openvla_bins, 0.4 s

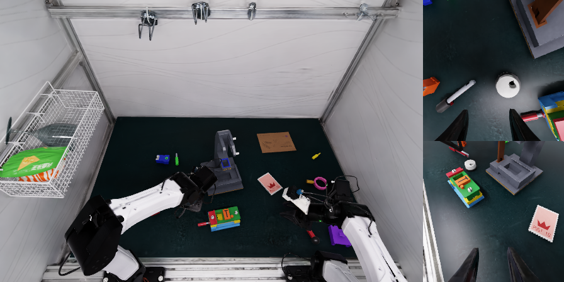R 260 243 783, -69 14 71, 46 -68 58, 35. L -91 225 839, -13 33 94, 96 29 3, 54. Camera 877, 1 -64 -77

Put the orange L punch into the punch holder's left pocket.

128 128 128 128 128 128 98 97 129 133 152 97 86 160
